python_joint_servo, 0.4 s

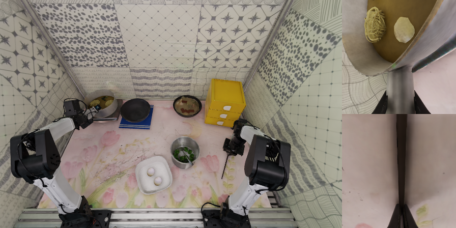R joints -18 106 65 -49 0 9, 303 -398 13, 0 0 -100, -45 -89 0, 6. L joints 14 112 76 -9 -8 65, 498 457 95, 65 29 -71, -47 -58 -66, 30. Camera -46 -58 800, 63 -1 -78, 0 -100 1
right.servo_j([-0.308, 1.845, 1.137, -0.854, 0.000, 0.163])
right.gripper.move(0.006)
left.servo_j([0.243, 1.946, 1.321, -0.157, -0.135, 1.126])
left.gripper.move(0.030)

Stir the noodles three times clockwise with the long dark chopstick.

right.servo_j([-0.311, 1.585, 1.030, -0.902, -0.005, 0.160])
right.gripper.move(0.000)
left.servo_j([0.242, 1.930, 1.346, -0.091, -0.150, 1.132])
left.gripper.move(0.000)
